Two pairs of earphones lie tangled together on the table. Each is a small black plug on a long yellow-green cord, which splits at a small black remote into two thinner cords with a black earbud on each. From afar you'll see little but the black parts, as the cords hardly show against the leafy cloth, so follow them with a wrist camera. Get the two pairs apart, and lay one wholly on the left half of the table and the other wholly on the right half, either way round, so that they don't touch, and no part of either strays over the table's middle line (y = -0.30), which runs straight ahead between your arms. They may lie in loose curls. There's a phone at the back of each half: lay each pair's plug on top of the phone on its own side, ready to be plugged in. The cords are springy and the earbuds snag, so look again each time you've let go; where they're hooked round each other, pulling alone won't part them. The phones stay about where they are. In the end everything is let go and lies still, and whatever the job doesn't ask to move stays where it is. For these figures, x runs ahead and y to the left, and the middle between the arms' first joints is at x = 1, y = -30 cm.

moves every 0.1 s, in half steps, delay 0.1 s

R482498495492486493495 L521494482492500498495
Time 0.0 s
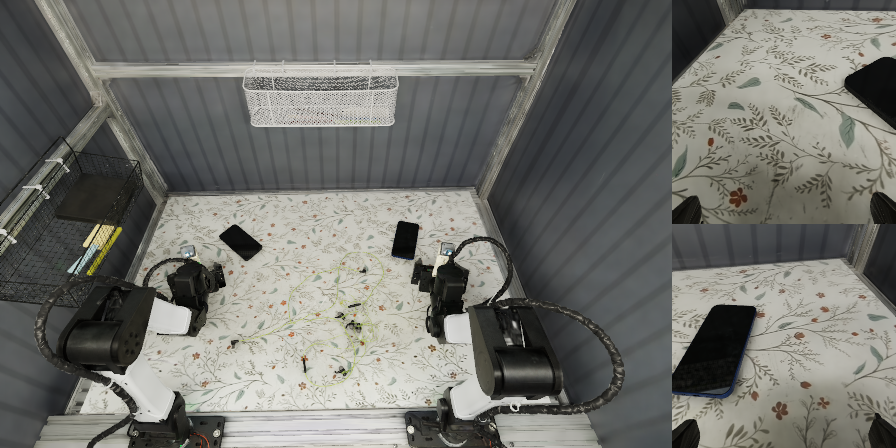C550 R572701381519536592598497481094 L398709385469544584595507532094

R467494489487472486495 L544486462487500495495
R446488482479454477490 L573474438477500492490
R429482479475438470493 L588470419470500488493
R418486475468430466489 L587482404460496489489
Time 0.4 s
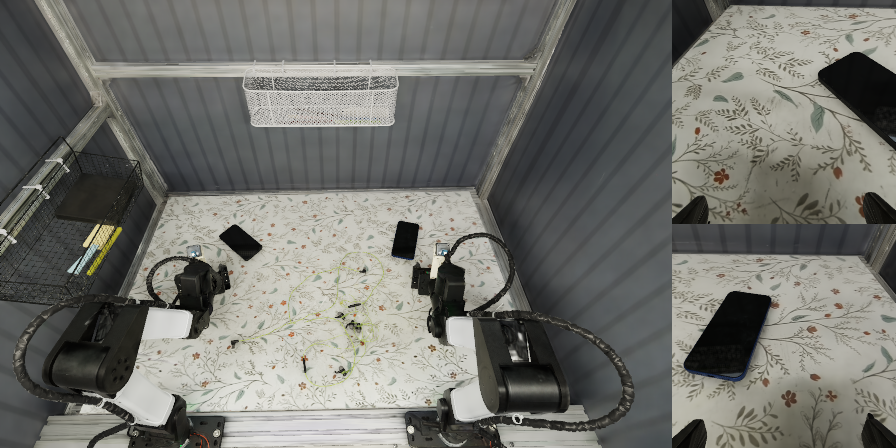C550 R567700378507542591599488497083 L410703379475550583596504526083

R409488475465424465493 L581490399453492490493
R406496468461422463489 L577492394451490494489
R407502462460420462492 L573492389450488495493
R411506455457420462489 L568492385452486496489
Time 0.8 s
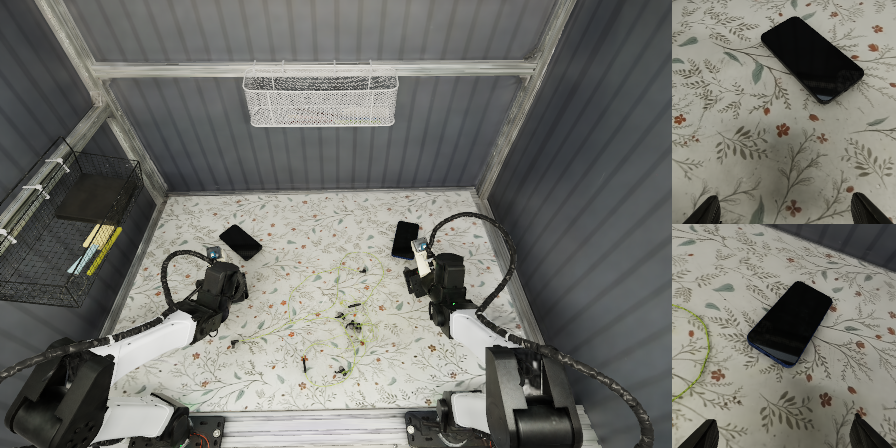C550 R555697376485556582590474535069 L429699367483566573598501521069

R412506452457420462493 L564488384452486496493
R412510449457420462489 L563492382454486497489
R414520445457422462492 L564498384455486498492
R419530439455422461489 L565514383454488500489
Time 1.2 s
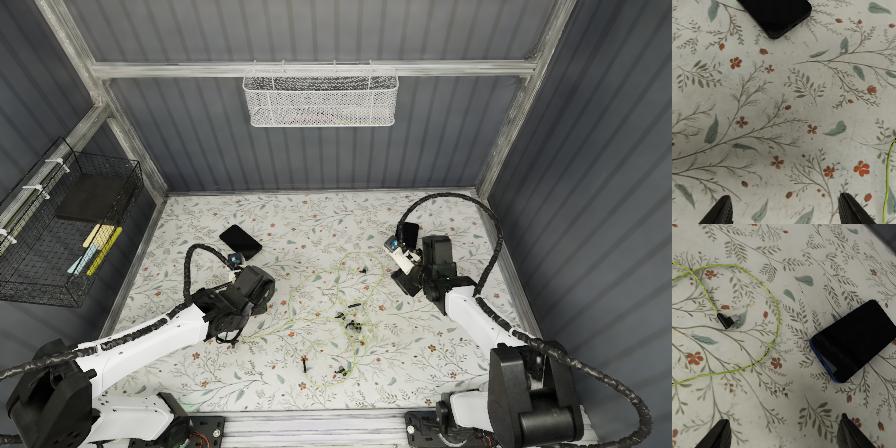C550 R541695373469573561565469570055 L446695352488580559598500520055

R425532438457424462493 L568522382454488497493
R430534441457424462489 L570528386455488495489
R433536443459424463492 L573532389457490495492
R438540443459424463489 L575536393457490495489
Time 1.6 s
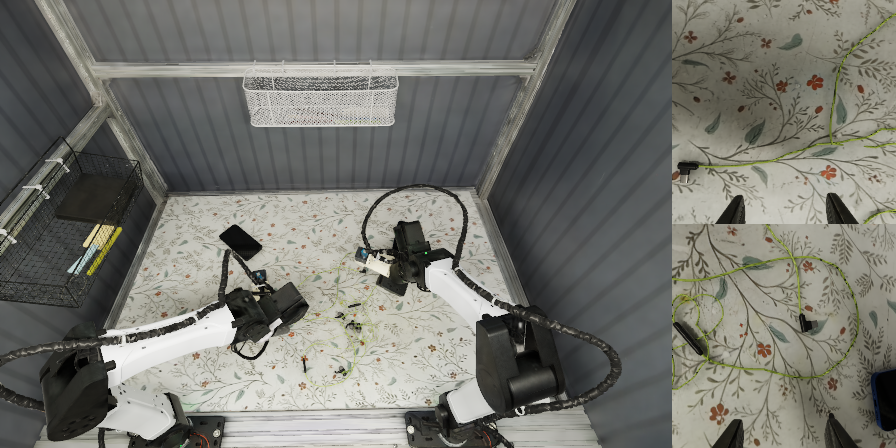C550 R528700368466588533528476593042 L461699336492591541598499520041

R443540441459424463493 L575538393457492495493
R455538445462432465491 L571532404462492495492
R466532449466438467494 L562528413464492494495
R484522455472454473495 L541518434472492496495
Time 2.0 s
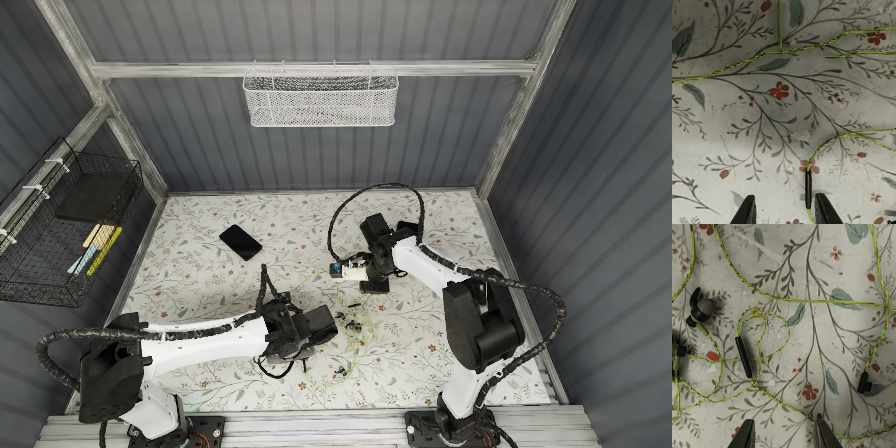C550 R517706364473596508491489599030 L475706322497597524598498520030

R494514460478464478500 L525512450479494500500
R505504466484478484500 L509504471487496502500
R507500474488486489500 L501500482493496505500
R509498480489492491500 L494498490494498506500
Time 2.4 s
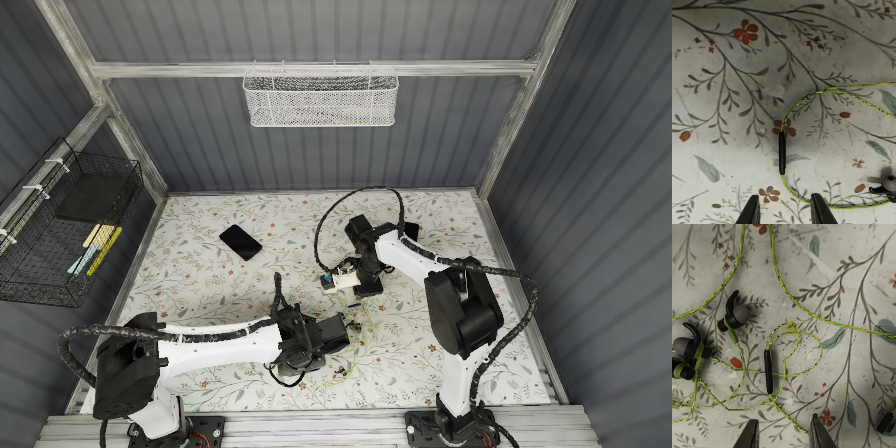C550 R515708361480598499477496597028 L479708317500599517597497523028

R507498483490494492500 L493498492496498507500
R506498485491496495500 L491498491496500507500
R506498485491496495500 L490496492498500508500
R503498486493498496500 L490498492499500506500
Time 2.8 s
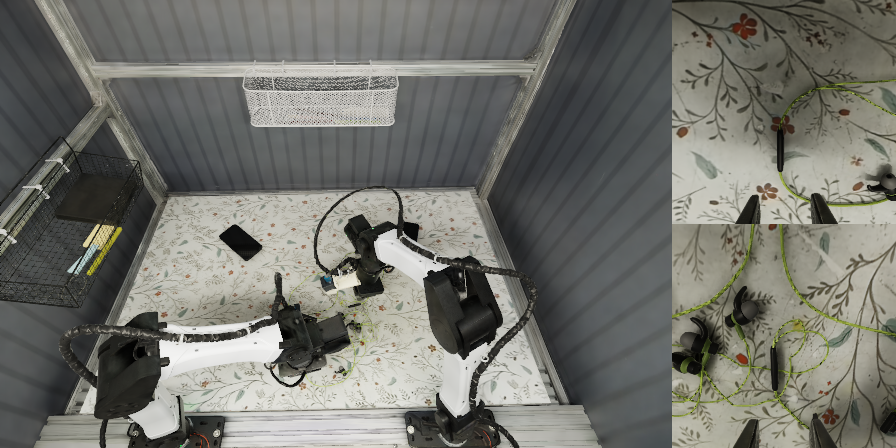C550 R516708360481598497476498597028 L480707317499599516597497523028

R503500490495498497500 L491498495
R502500492 L492500498
R502500496 L496500500
hold
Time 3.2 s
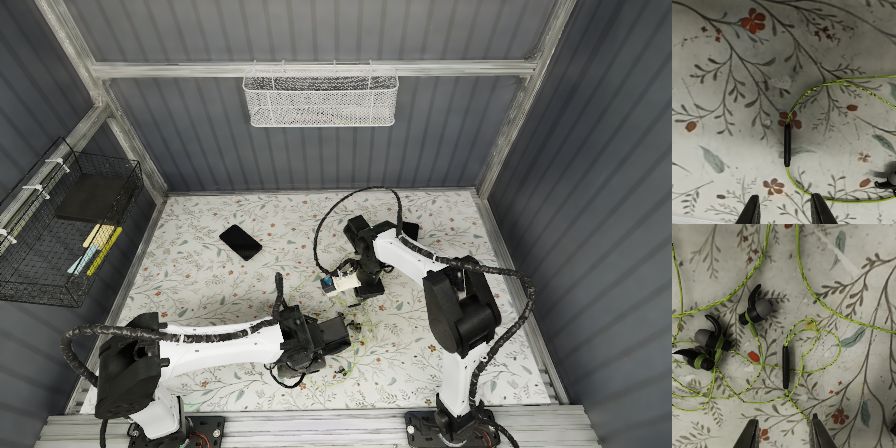C550 R516708358483598494475501597028 L479707316497599515597500523028

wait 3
R488516500 L502518505
R478532499 L501538510
R471554498500500500495 L501554514
R474568497500502500495 L496566516
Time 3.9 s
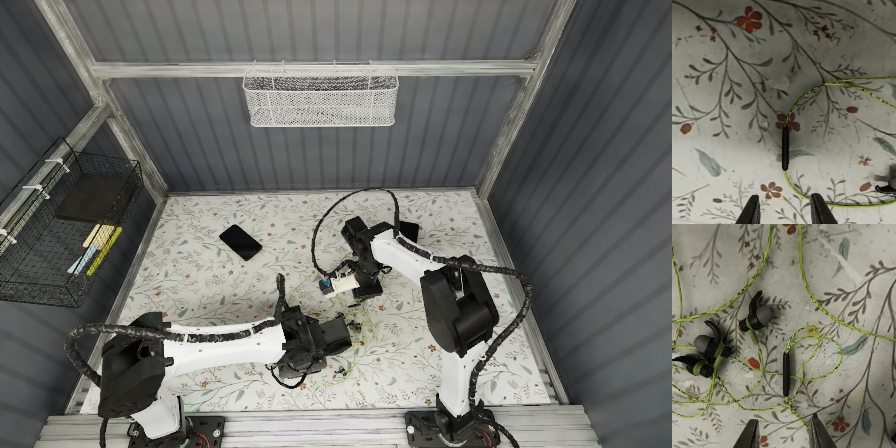C550 R514710358483598494473501596026 L479711316497599515597500523028

R488566498500506500494 L498558512
R496554500502506501494 L499548513
R498534504504506502494 L500534512
R498526504504506502500 L499526511
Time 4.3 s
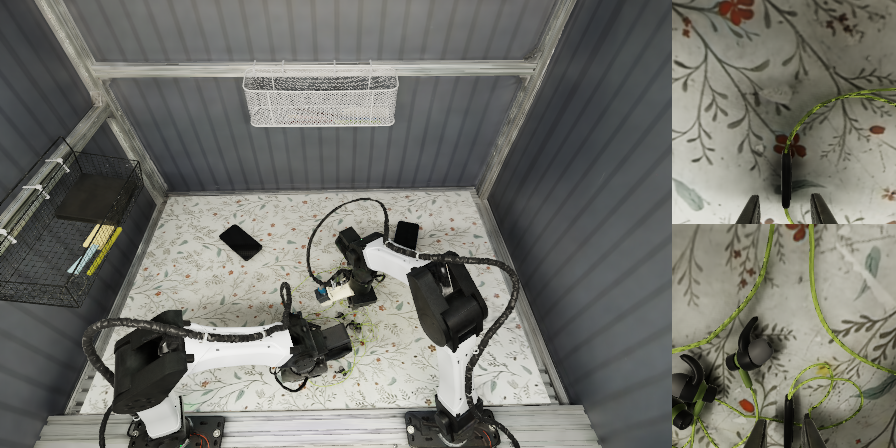C550 R512718358483598493473502596018 L479718316496599515597500523028

R499518502502506501494 L495518509500500500495
R501516498500506500494 L492514510500500500495
R502514496498504499495 L491512509499500502494
R503514495498504499495 L492510507500500500494
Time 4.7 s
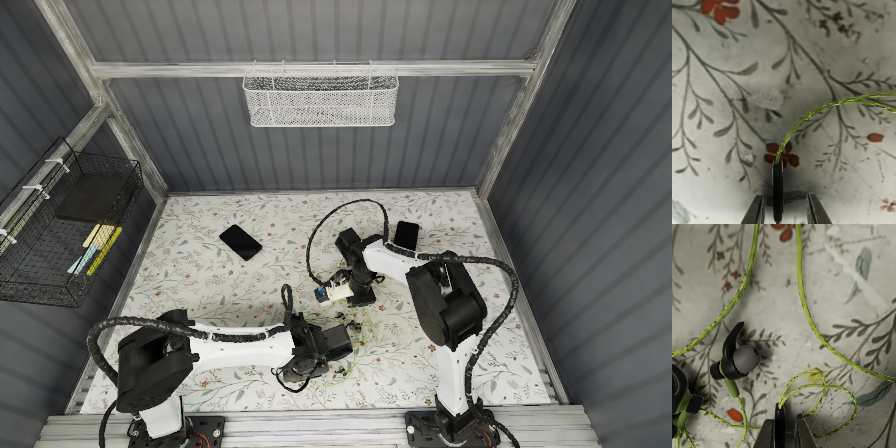C550 R512719359482598495473500596011 L480719317497599515597499524022

R503514495498504499495 L490510506499502502494
R503512495498504499495 L490510506499502502494
R503510495498504499495 L491508504499500502494
R503510495 L493506501499500502495
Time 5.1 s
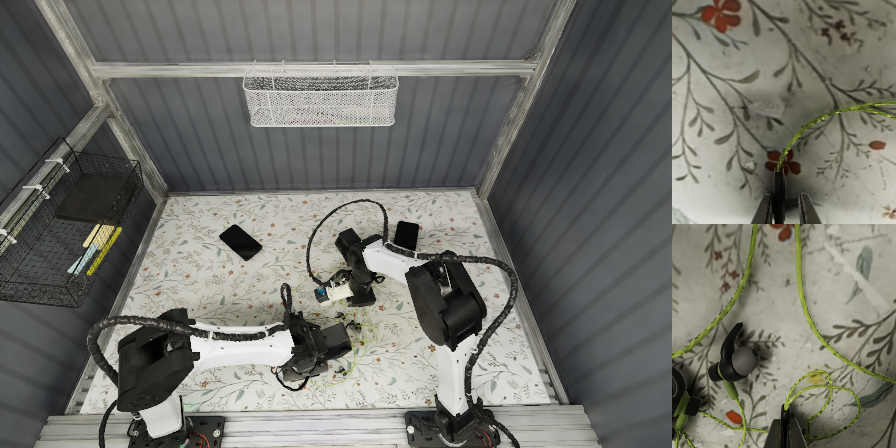C550 R512719359482598495474500597003 L479720318497599515597499523013

R503510495 L496504498500500500495
R503510495 L498502499500500500495
R503510495500502500507 L496502498499500502495
R503510495 L495502497499500502495
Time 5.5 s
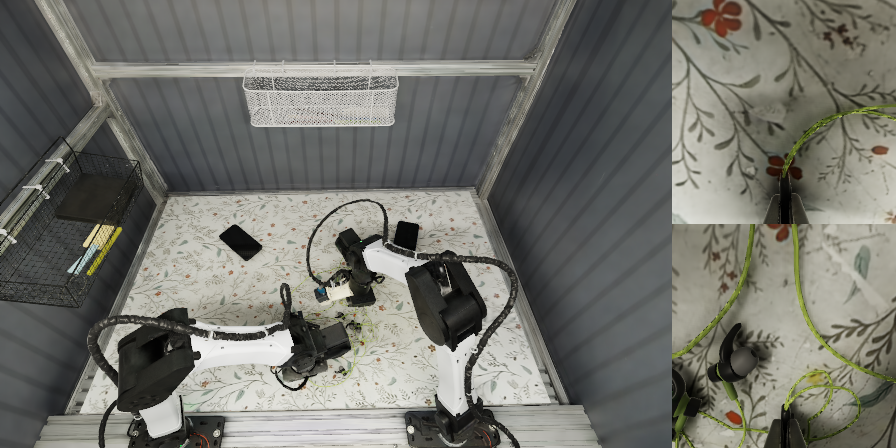C550 R512719359482598495475500597004 L479720318497599515597499523004

R503510495 L495502497
R503510495 L496502498
R503510495 L496502498
R503486495 L496478498499500502507
R503460495 L496452498
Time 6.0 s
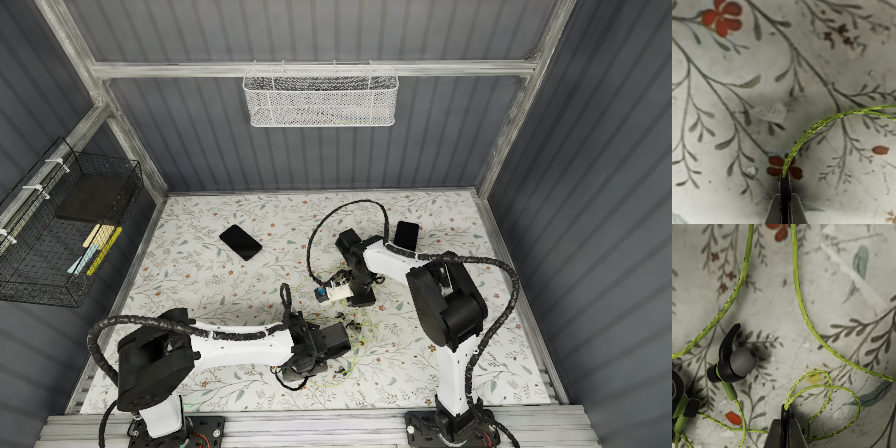C550 R512719359482598496475500597004 L479720318497599515597499523004

R511420492507500499500 L488410505506500497500
R519382495519502499500 L487368516515502490500
R521346500531502501500 L487338527522502480500
R521332503537502502500 L483332534527502481500
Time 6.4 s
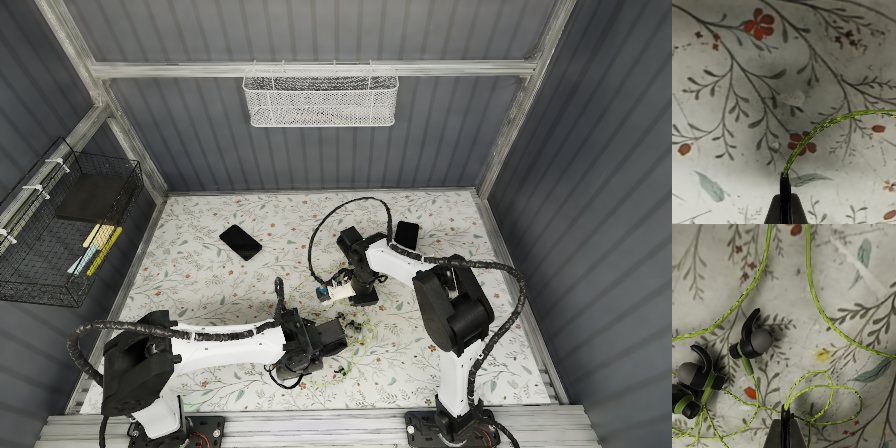C550 R514709357483599501476495597004 L477707318500598518597496523004

R525340500536502501500 L474340534527502485500
R528350499535504499500 L469346531527502488500
R532354495533504498500 L466346532527502488500
R533352493535504499500 L463344534529502489500
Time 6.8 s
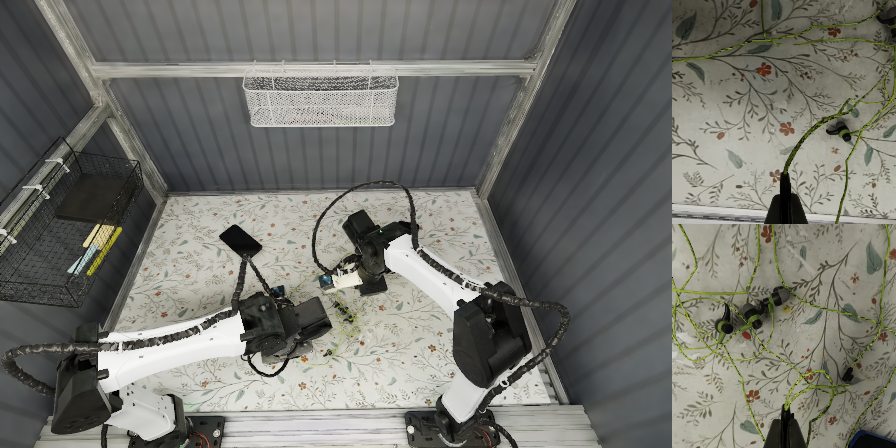C550 R517688358483597518476478595004 L474686322508595529597485521004

R540348494537504500500 L455346539530502487500
R543348492537504500500 L449348543530502487500
R552352488537504500500 L439354549530502487500
R561358485538502498500 L435358551530502487500
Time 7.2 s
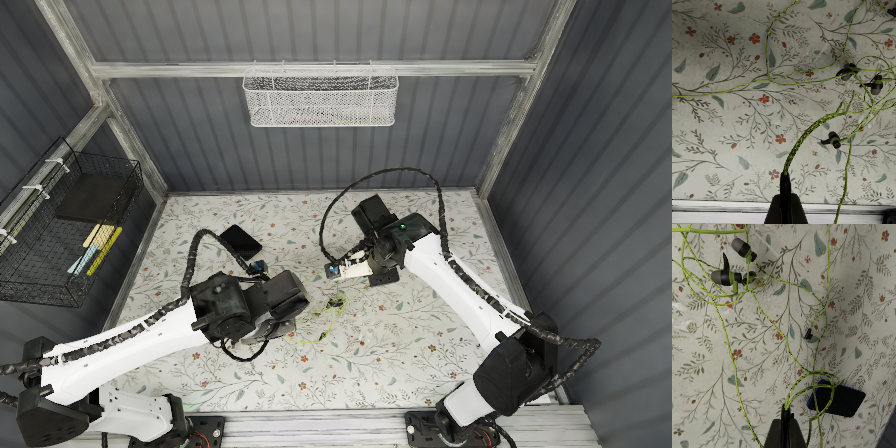C550 R522668357483592534479463590004 L467665328514591539595477519004

R574366482538502498500 L425368557531504485500
R585370483539502496500 L420376561531506485500
R588386482536502497500 L424394559528508486500
R583402482533500498500 L439408549527512485500
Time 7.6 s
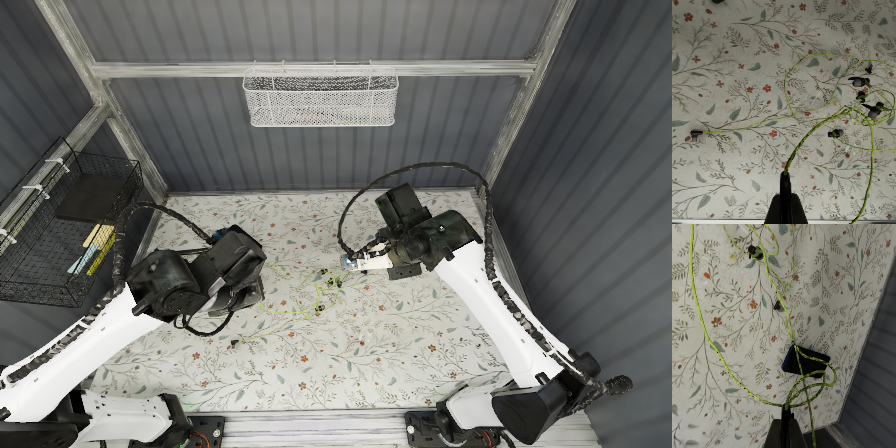C550 R532651355484586549481449584004 L453650339516585550593470520004

R572418481529498498500 L455422539524516486500
R549436486524496497500 L478432527520516484500
R539440487523494499500 L490430526523516483500
R532444488522494501500 L493430526524514481500
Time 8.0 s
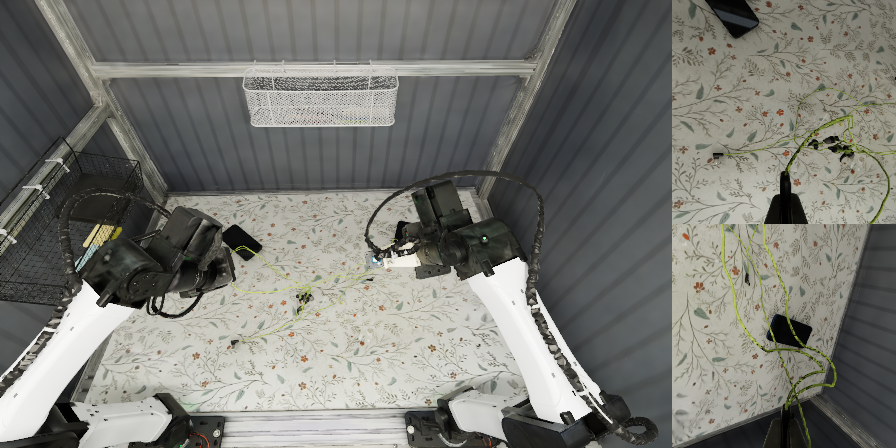C550 R542644353486582556481442579004 L445646344519584552593469517004

R534444489522496501500 L490428526524510481500
R526444487521494503500 L494428524526510482500
R520448488520494502500 L500430521525510484500
R516452491517494502500 L501434519525508484500
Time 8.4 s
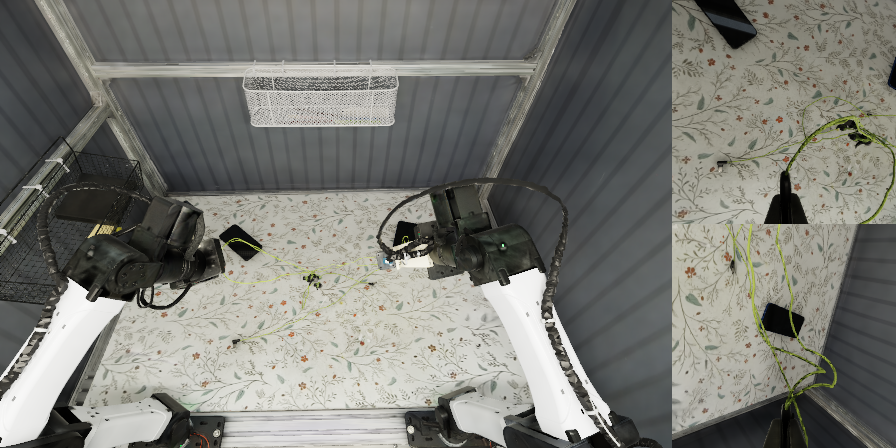C550 R547641352487579560481439577004 L441643347522582553593466515004

R514452492517494502500 L499434518524508486500
R515452490519494503500 L499436518524506486500
R515452490519494503500 L499434518524506486500
R513450489519496503500 L502436517524506486500
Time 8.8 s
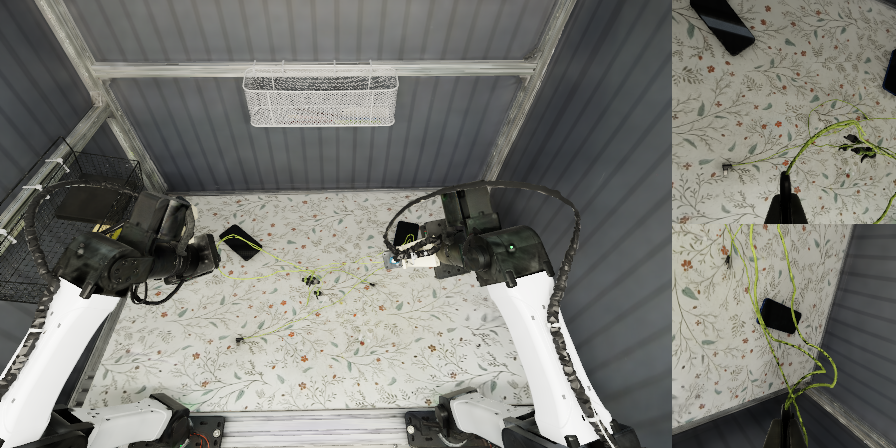C550 R549640352487578561480437575004 L439642349524581554592464514004

R508456490517496502500 L506440515523506488500
R502460492515496502500 L509444512523506488500
R502462492515496502500 L510446510522504489500
R502462492515496502500 L509446512522504489500
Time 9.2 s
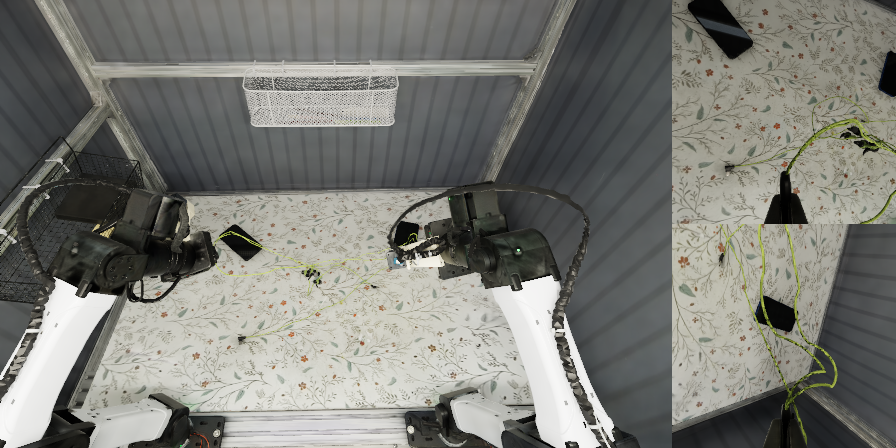C550 R550639352487577562480437575004 L439641349525580554592463512004

R502462492514496503500 L509446509522502489500
R502462492514496503500 L509446509522502489500
R503466495514498503500 L507452508519502490500
R500476496511498501500 L504466505513502493500
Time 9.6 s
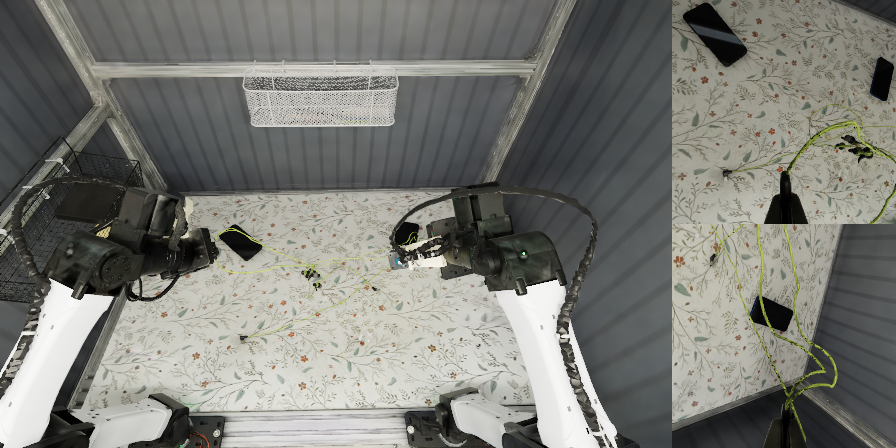C550 R550635351485574565480433571004 L440636350528576559591459509004

R499490502 L503484504506502497500
R499496506 L501498503
R498498508
R498500508 L500504500
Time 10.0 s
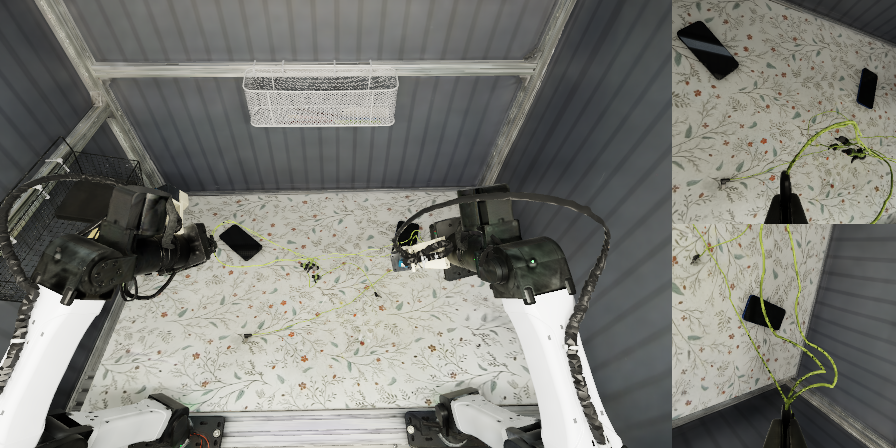C550 R550634350484573567480431570004 L440634351530573562590458507004

R499500506 L500504500
R500502504 L500504500
L500504500
L500504500
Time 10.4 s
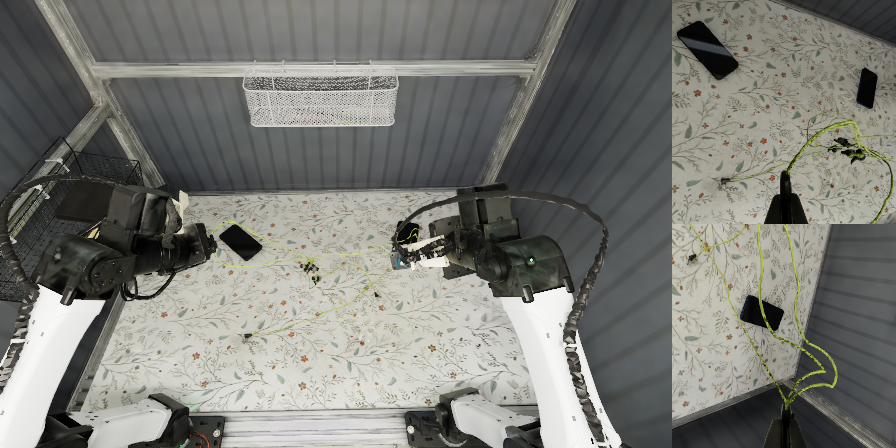C550 R550634351484572567480431569004 L440634351530573562590458507004

L500504500
L500504500
L500504500
R521502500497500501490 L479504500500498500490
R541502500 L461504501
R554502498 L444504499
R550502493498494499497 L443504491
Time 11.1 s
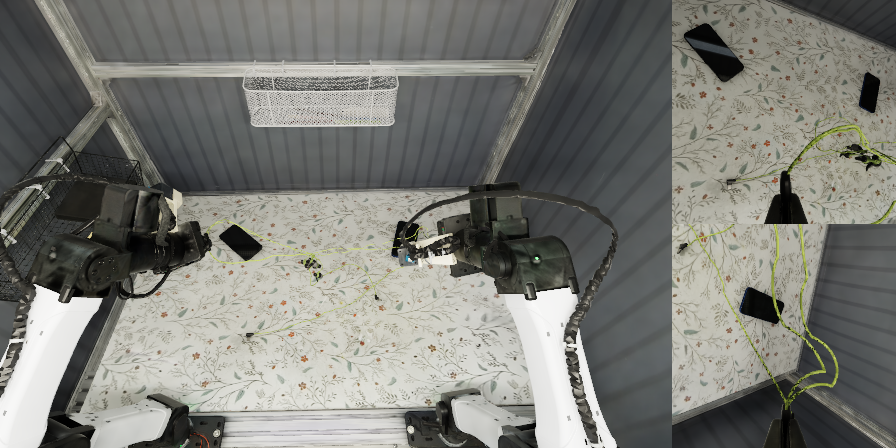C550 R557634352487572568483431570004 L434633352527573563590457511004

R540502490498490499497 L453506486497508501497
R531502490498488499497 L465508485497512501497
R522502489497486501497 L474510485496512500497
R509504491497488501497 L487508486497510501497
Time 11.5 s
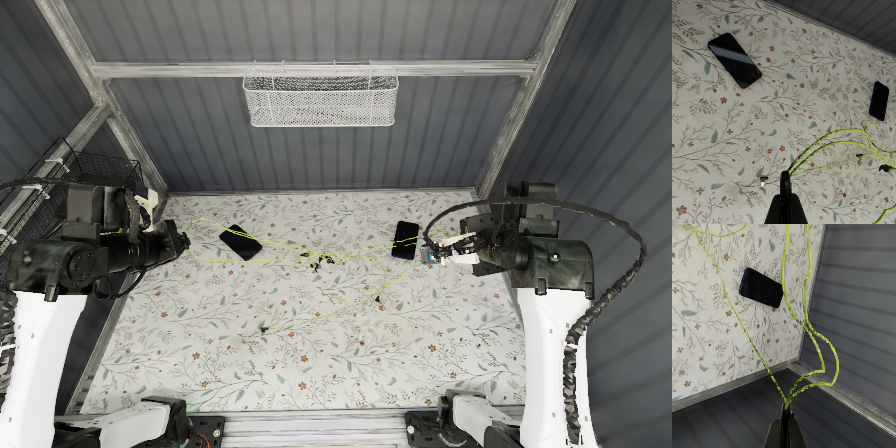C550 R565633352487572569483430570004 L425633352527572563590457511004

R505504491495490502497 L492506486497510501497
R505506491495492502497 L492506489497508501497
R509506491495494502497 L487504491
R512506491496494500497 L487502491
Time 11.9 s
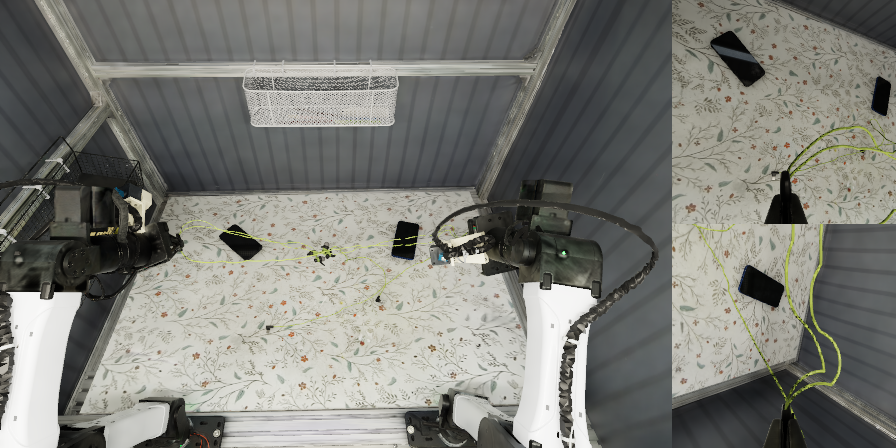C550 R568633352486572568482430569004 L422634352528573562590457509004

R509506491497494501497 L488502493
R509504491 L487500495
R507504492 L491500495
R502506492495498502497 L496500495
